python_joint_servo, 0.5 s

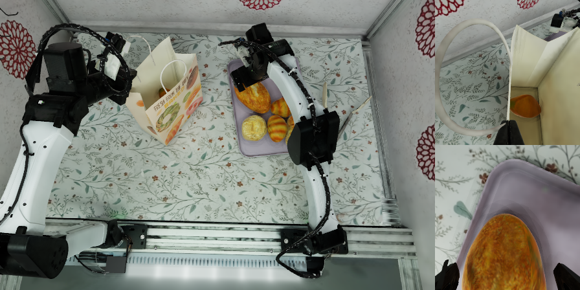R joints 19 146 137 -66 -4 -10, 524 -103 67, 27 16 -95, 51 -86 0, 92. L joints -3 82 76 -35 21 18, 402 222 275, 69 -41 -60, -52 -85 -2, 2. Camera 35 1 874, 29 0 -96, 2 -100 1
right.servo_j([0.331, 2.555, 2.398, -1.144, -0.077, -0.171])
right.gripper.move(0.092)
left.servo_j([-0.051, 1.433, 1.328, -0.605, 0.373, 0.315])
left.gripper.move(0.002)

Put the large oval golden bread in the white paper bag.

right.servo_j([0.337, 2.608, 2.370, -1.082, -0.071, -0.176])
left.gripper.move(0.000)
